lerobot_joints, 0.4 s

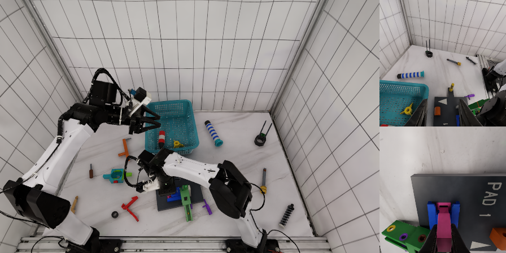R joints 59 117 95 -67 0 -43, 206 32 82, 0 1 -100, 98 20 0, 15. L joints -18 93 102 -51 57 31, 332 54 377, 12 -93 -36, -98 -17 10, 37. Camera -123 -60 886, 65 0 -76, 0 -100 0
{"right_j1.pos": 58.6, "right_j2.pos": 117.2, "right_j3.pos": 95.4, "right_j4.pos": -67.0, "right_j5.pos": -0.1, "right_j6.pos": -43.3, "right_grip.pos": 16, "left_j1.pos": -17.6, "left_j2.pos": 93.1, "left_j3.pos": 102.4, "left_j4.pos": -50.5, "left_j5.pos": 57.4, "left_j6.pos": 31.2, "left_grip.pos": 39}

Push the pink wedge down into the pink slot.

{"right_j1.pos": 58.6, "right_j2.pos": 117.6, "right_j3.pos": 95.3, "right_j4.pos": -66.8, "right_j5.pos": -0.1, "right_j6.pos": -43.3, "right_grip.pos": 0, "left_j1.pos": -17.6, "left_j2.pos": 93.1, "left_j3.pos": 102.4, "left_j4.pos": -50.5, "left_j5.pos": 57.5, "left_j6.pos": 31.2, "left_grip.pos": 40}
